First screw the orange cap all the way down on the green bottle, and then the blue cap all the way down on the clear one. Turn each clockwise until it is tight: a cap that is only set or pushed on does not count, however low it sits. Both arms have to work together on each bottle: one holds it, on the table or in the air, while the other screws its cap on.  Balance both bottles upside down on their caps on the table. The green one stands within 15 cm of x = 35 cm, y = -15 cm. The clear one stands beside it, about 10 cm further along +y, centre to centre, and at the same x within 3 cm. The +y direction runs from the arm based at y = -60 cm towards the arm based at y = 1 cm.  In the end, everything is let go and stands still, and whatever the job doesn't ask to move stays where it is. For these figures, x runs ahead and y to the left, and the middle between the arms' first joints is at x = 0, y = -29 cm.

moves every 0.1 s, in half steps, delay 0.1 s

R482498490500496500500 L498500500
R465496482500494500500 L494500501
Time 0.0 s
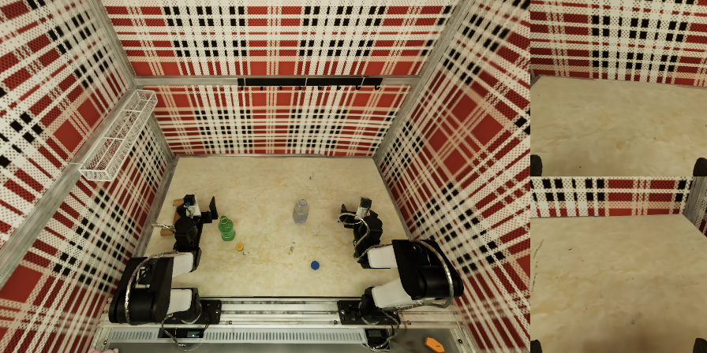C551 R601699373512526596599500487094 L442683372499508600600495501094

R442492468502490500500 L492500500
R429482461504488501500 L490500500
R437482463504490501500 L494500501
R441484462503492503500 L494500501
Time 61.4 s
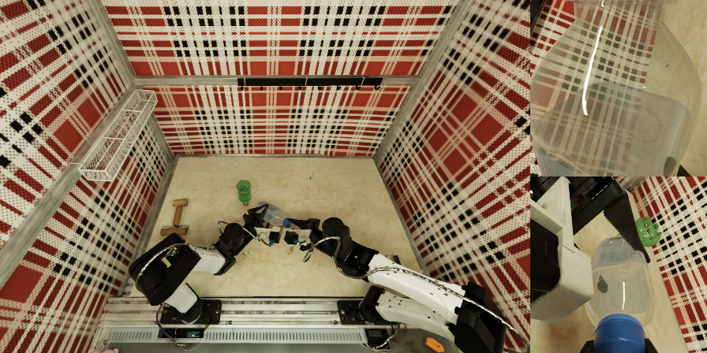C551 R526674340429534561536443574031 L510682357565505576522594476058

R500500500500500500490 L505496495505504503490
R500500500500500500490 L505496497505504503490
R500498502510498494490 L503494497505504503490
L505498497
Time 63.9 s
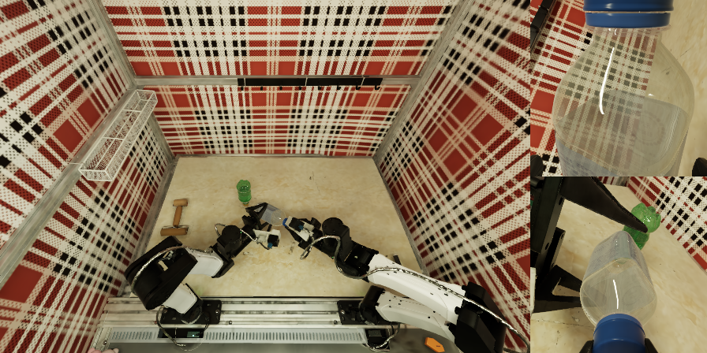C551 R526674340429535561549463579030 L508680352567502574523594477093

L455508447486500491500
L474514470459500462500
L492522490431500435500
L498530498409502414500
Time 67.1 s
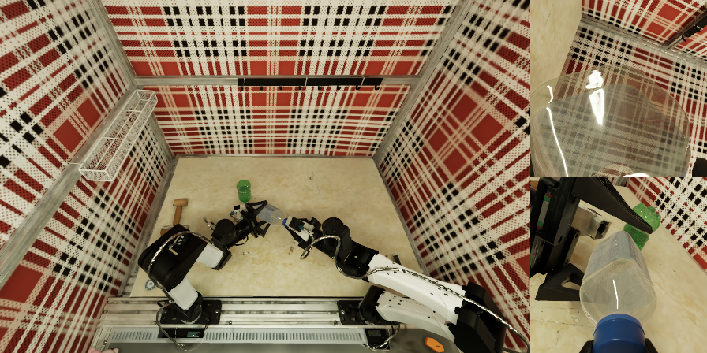C551 R526674340429535561549463579030 L510680358578497562478405524093

L514504503
L510504500
L510506500
L510506500
L510506500
L510504500
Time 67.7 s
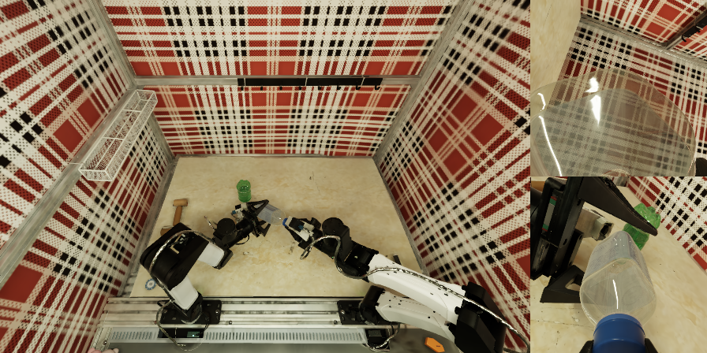C551 R526674340429534561549463579030 L511680358578497562478405524093

L506502501
hold
L500504500
L500506500
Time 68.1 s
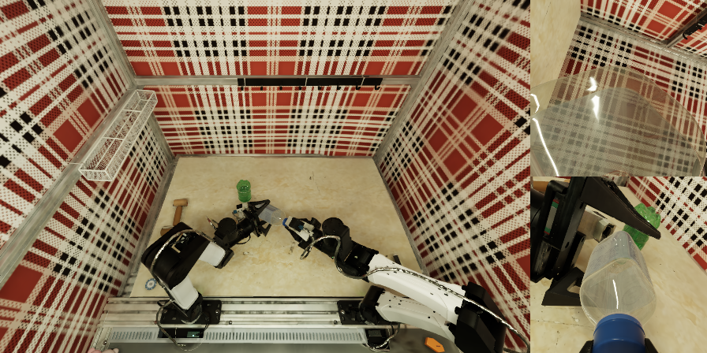C551 R526674340429534561549463579031 L512680358579497562478405523093

L500504500
hold
hold
hold
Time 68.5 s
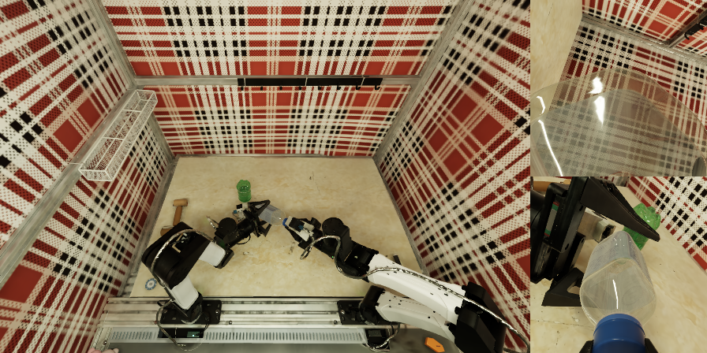C551 R526674340429534561549463579031 L512681358579498562479405523093

hold
hold
L500498500500502500460
L500498500500502500460
L500498500500500500460
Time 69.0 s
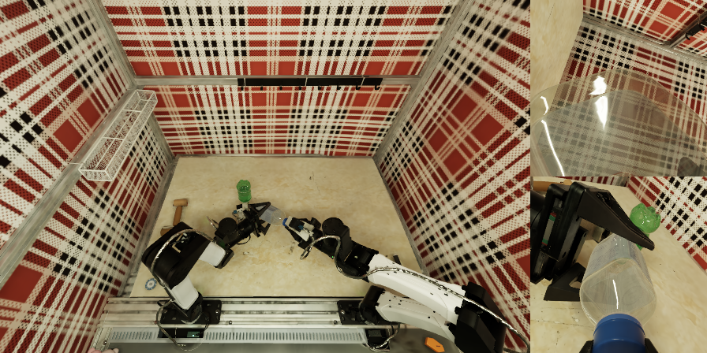C551 R526674340429534561549463579031 L512681358579498562479405524059

L500498500500500500460
L500498500500500500460
L500498500500500500460
L500498500500500500460
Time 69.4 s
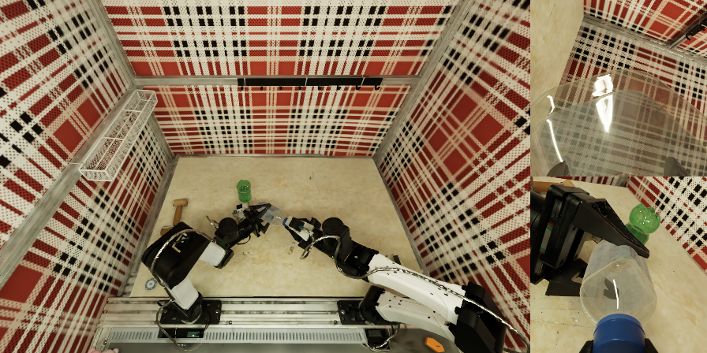C551 R526674340429534561549463579031 L512681358579498562479405524058

R500500500500500500522
R500500500500500500522
R500502500500500500519
L498494500
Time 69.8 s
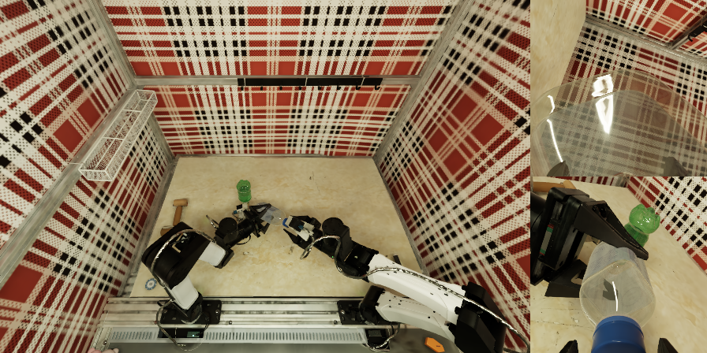C551 R526674340429534561549463578051 L512682358579500562480405525058

L498490500
L498490500
R520494482 L500490500
R540486466 L500492498
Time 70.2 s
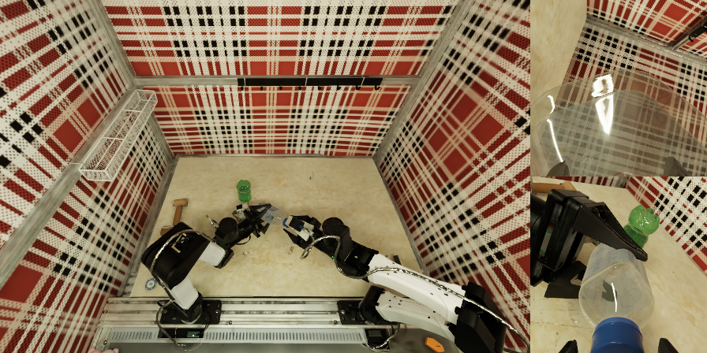C551 R526674340429534561550463578051 L512682358579499562480405525058

R558478450 L500494500
R568490442495500495500 L500494500
R550526458490500488500 L500496500532498522490
R530552476485500484500 L500496498564498545490
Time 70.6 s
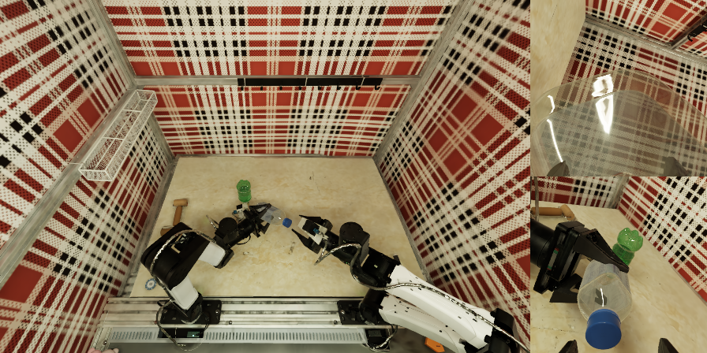C551 R533662334426524563552461576051 L512682358579499562481405523058

R514564491486500482500 L500496500588496565490
R509562496485500484500 L500498500600496576490
R509550496489500487500 L502500498605494581490
R507544495490500490500 L502500498608494584490
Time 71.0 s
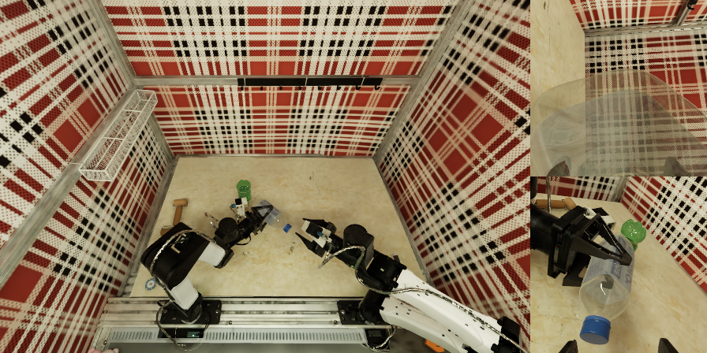C551 R535665332427530562550462578051 L512681358579498562514403480058

R507532495494500492500 L470502495584494572490
R505518497497500495500 L440504495560490561490
R502504498 L430510490537490545490
L425530497522492540490
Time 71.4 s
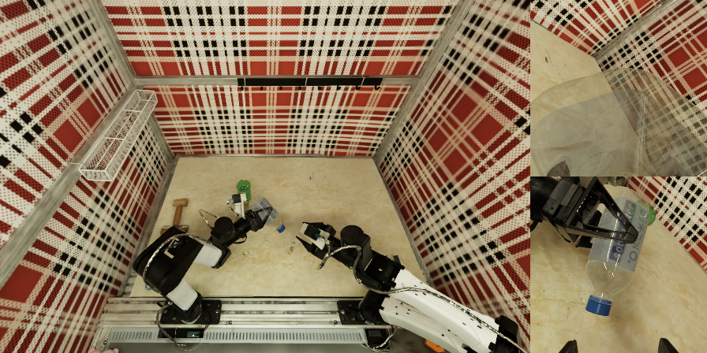C551 R536670332428535561549463579051 L507677358577496564539423449058

R500496500 L426550508510494539490
R500494500 L418560516505494540490
R500496500 L420556517504496536490
R500496502 L426552518503498533490
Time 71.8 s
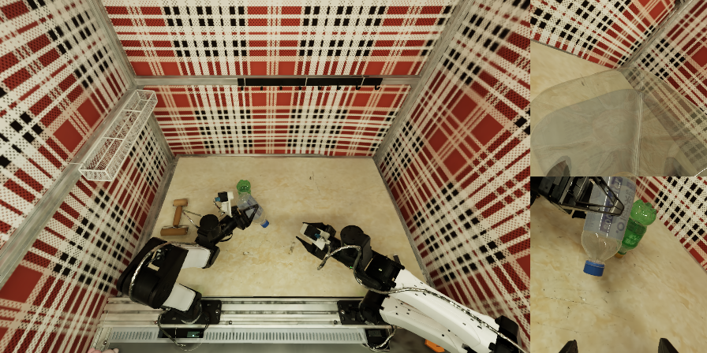C551 R536670332428535561549463579051 L493678362572500570555438444058

L430554519501500531490
L457544509499504524490
L460536516501504523490
L454532524503502523490
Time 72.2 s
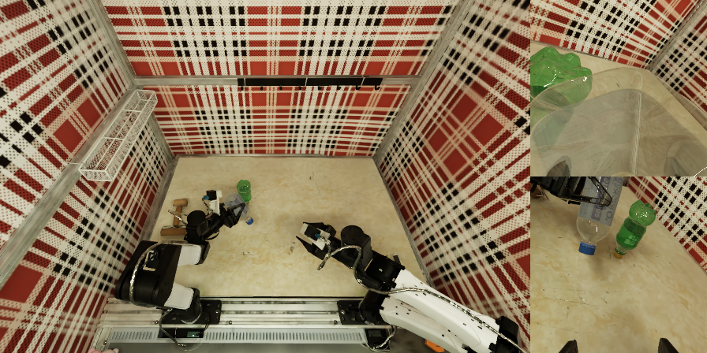C551 R536670332428535561549463579051 L481682366568506573565448445058

L436534537505498524490
L453536526500500518490
L457538525500500518490
L453536528501500521490
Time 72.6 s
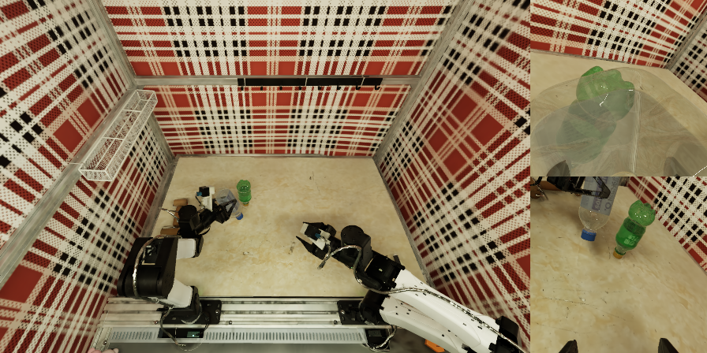C551 R536670332429534561549463579051 L472683372565509576571458444058

L437536541505498524490
L452534530500498518490
L458530534501498521490
L456528539503498525490
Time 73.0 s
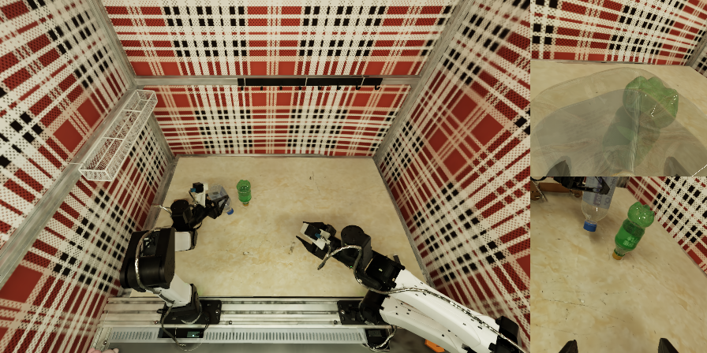C551 R536669332428534561549463579051 L462684378561511579578470445058

L452528549504496526490
L471516557504492530490
L501510551504492530490
L515504551502490527490
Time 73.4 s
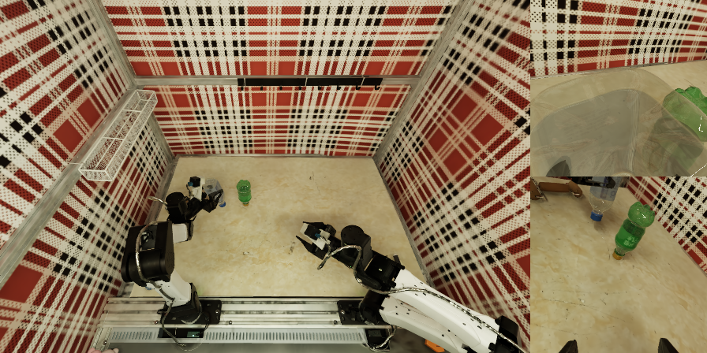C551 R536669332428534561549463579051 L456682387556513582583486445058

L512514536498492520490
L503540525495490513490
L500556518492490510490
L504564517492492508490
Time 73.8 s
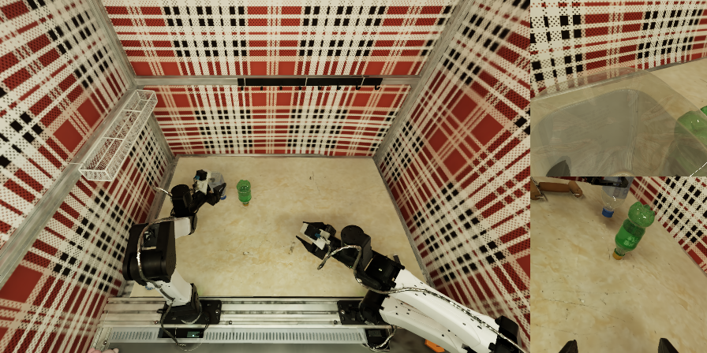C551 R536669332428534561549463579051 L459681392553515584585496447058

L507556514494494507490
L504542511497496505490
L503536507
L501536504
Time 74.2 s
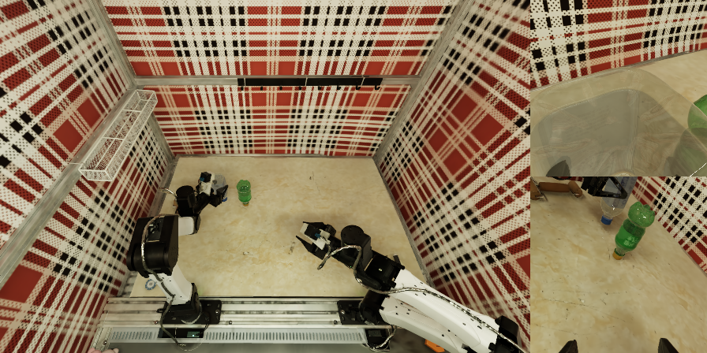C551 R536669332428534561549463579051 L460686393551517584586498448058

L502540502
L502544500494498499490
L502542498494498499490
L501538496494498499490
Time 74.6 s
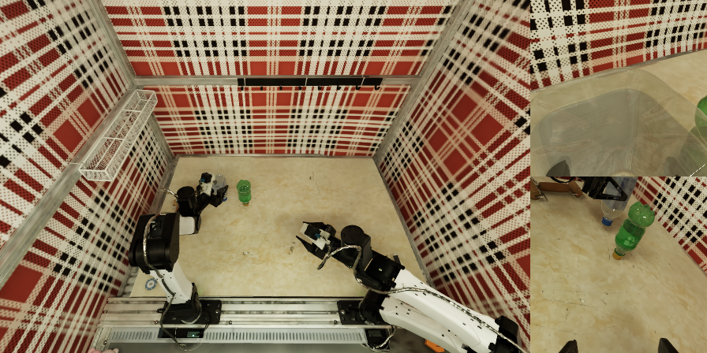C551 R536669332428534561549463579051 L459687394551516585586499449058

L501534494492498498490
L502534492490498500490
L502538492490498500490
L502538492490498500490
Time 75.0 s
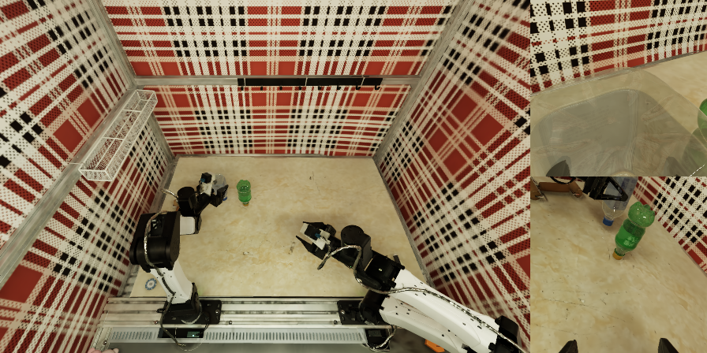C551 R536669332428534561549463579051 L459687395550515585586500449058

L503534495490500498490
L503524497492500498490
L500510498
hold
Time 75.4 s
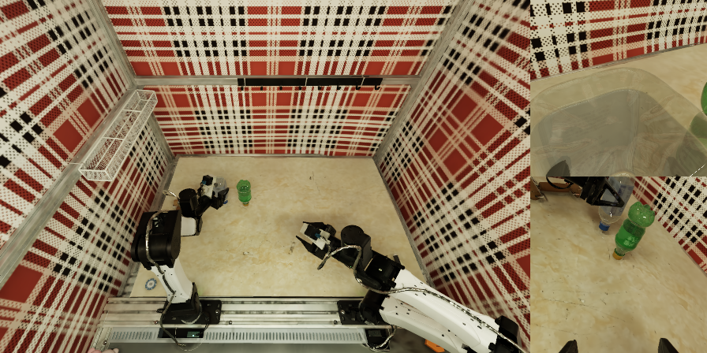C551 R536669332428534561549463579051 L460691394550518585586498449058

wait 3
L500502500
L500508498
L500512498
L500514498
L500512500
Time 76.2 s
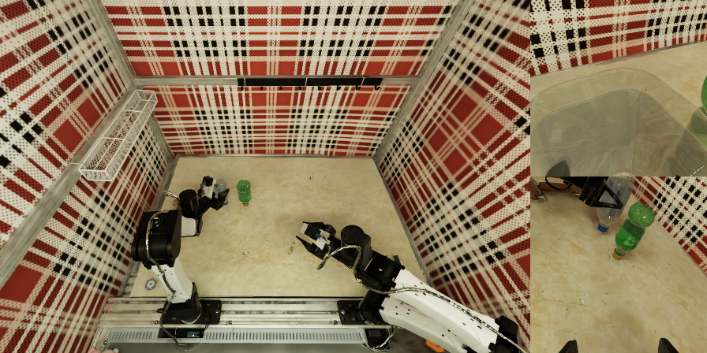C551 R536669332428534561549463579051 L460693393550519584586497449058

L500508500
L500506502
L500508502
L500508502
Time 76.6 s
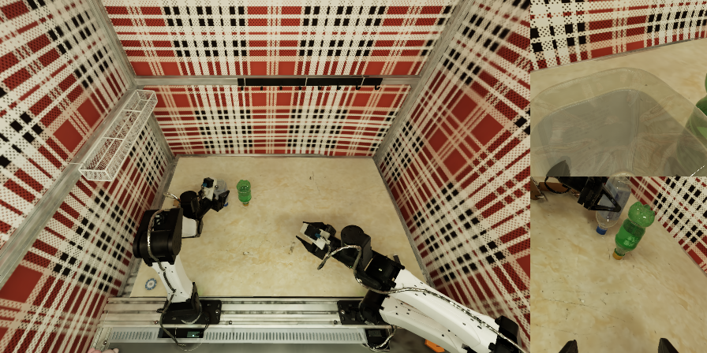C551 R536669332428534561549463579051 L460695393550519584586497449058

L500508500
L500500500
hold
hold
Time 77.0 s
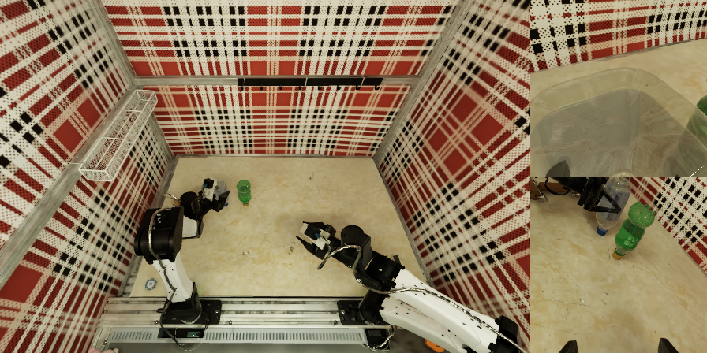C551 R536669332428534561549463579051 L460696393550518584586497449058

hold
L500504502
L500508502
L500512502
L500516502
L500520500
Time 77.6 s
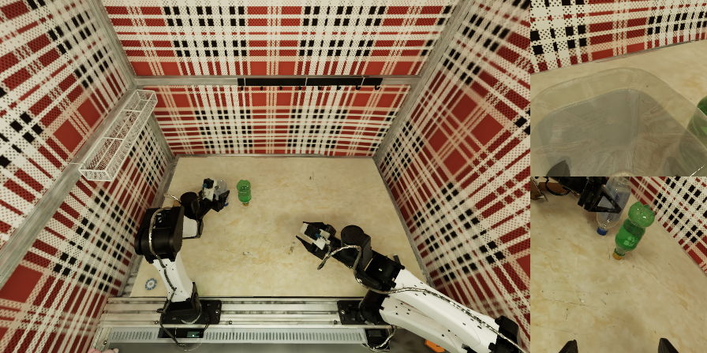C551 R536669332428534561549463579051 L460696394550517585586498449058

L498524500
L500500500500500500490
hold
hold
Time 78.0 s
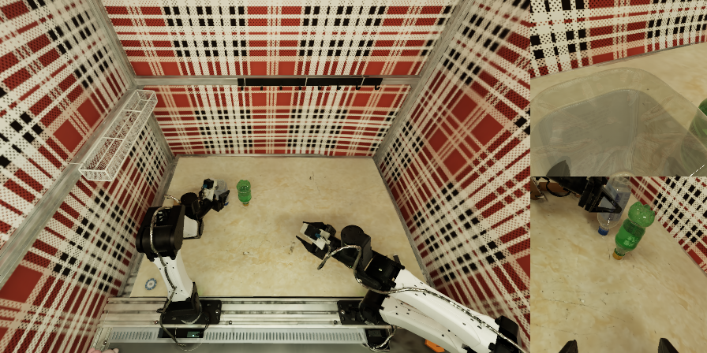C551 R536669332428534561549463579051 L460696394550515585586499449058

hold
L500502500498500500527
L500502500498500500527
L500502500500500500524
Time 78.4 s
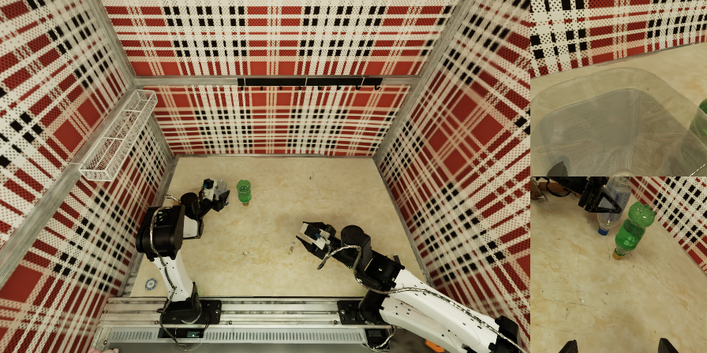C551 R536669332428534561549463579051 L460696394550516585586498449083

hold
hold
hold
L491494486
L483494474
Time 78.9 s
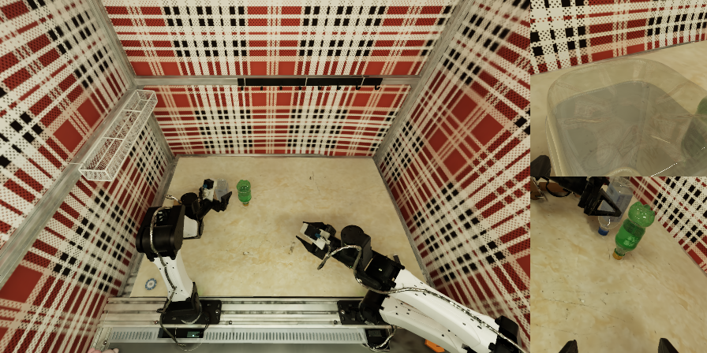C551 R536669332428534561549463579051 L460697394550517585586498449084

L468488450
L459472437506502501500
L466464449510502502500
L466442451510506502500
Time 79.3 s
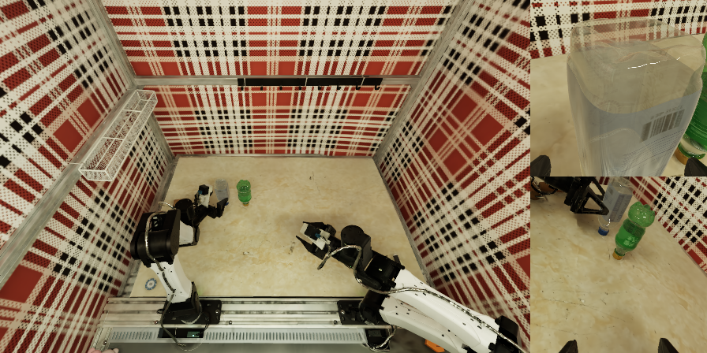C551 R536669332428534561549463579051 L454697385548518586588496452084

L462430450505506503500
L467434439496508507500
L477450437488508510500
L499490451482510506500
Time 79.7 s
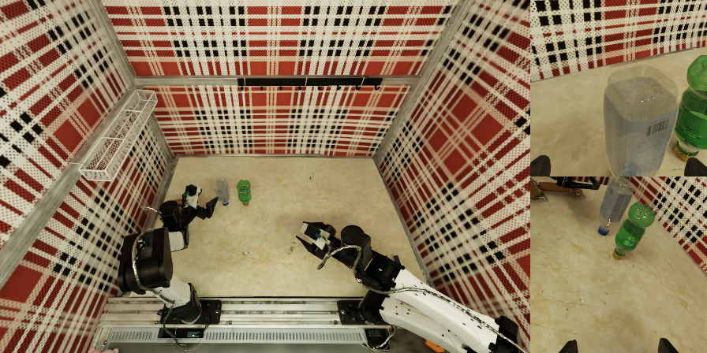C551 R536669332428534561549463579051 L447684379547515587588501452084

L506516456474508506500
L504520462472506506500
L501506467478504507500
L495474485488504506500
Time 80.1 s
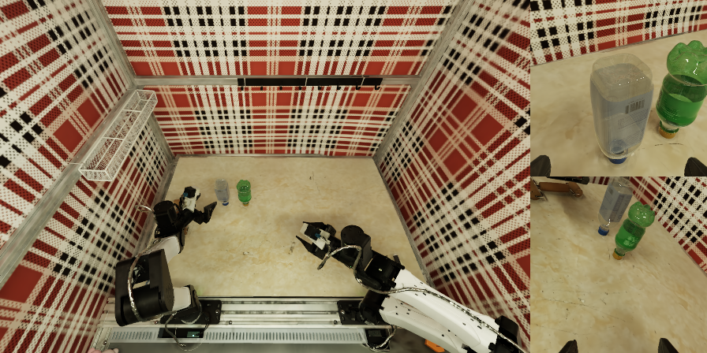C551 R536669332428534561549463579051 L448684371549526583587498450084

L489452502493504505500
L490458506495502503500
L495470503
L499488496
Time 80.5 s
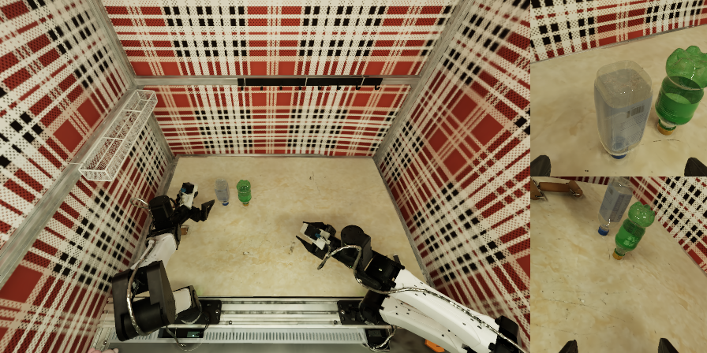C551 R536669332428534561549463579051 L447680372548529583587498450084

L498492498
L498486500
L498482502503504503500
L499480504505504503500
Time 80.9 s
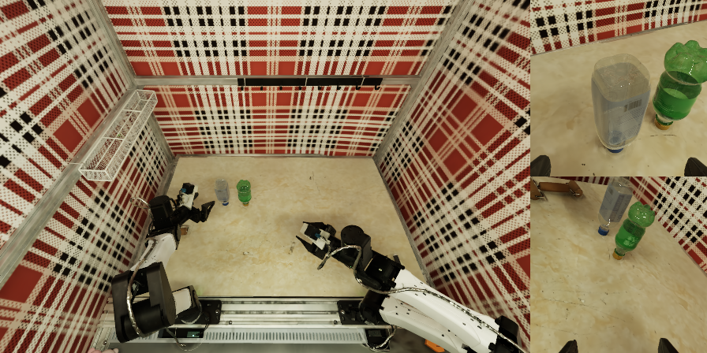C551 R536669332428534561549463579051 L447681371548532581587496450084

L499480504506504501500
L502490500
hold
hold
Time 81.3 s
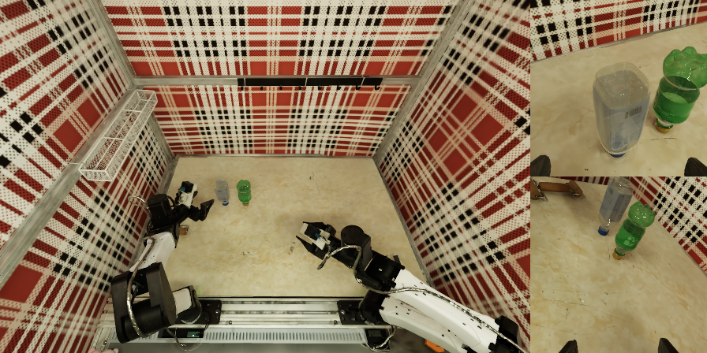C551 R536669332428534561549463579051 L447679372549530581586498449084

hold
hold
hold
hold
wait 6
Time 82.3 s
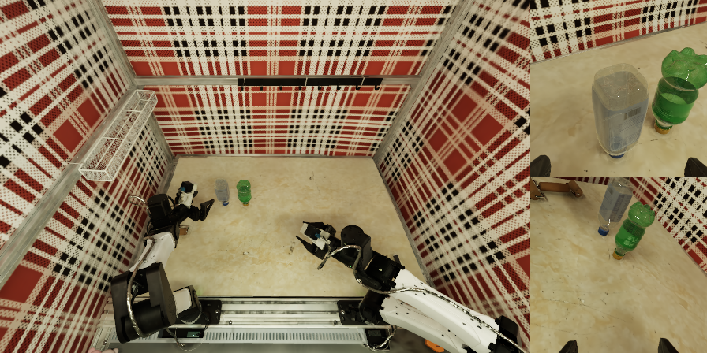C551 R536669332428534561549463579051 L447678372550530581586498448084

hold
hold
hold
hold
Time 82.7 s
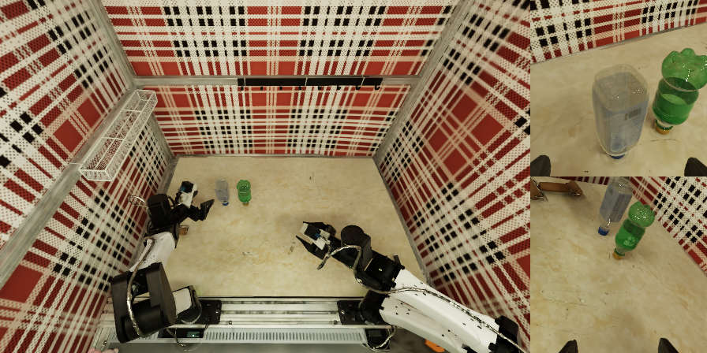C551 R536669332428534561549463579051 L447678372550530581586498448084

done
